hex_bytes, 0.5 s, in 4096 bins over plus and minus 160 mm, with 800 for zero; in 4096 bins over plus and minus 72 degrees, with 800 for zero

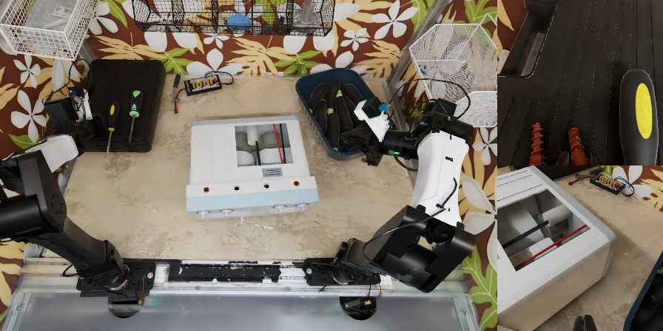R 250 585 399, -72 50 47, 55 1 83, 0. L -469 728 550, -13 63 76, 99 0 17, 14. Camera 834, 1 88 48, 100 -1 0

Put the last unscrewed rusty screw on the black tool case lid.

800800800800800800FFF85A81969A7FF7F77FFAD5
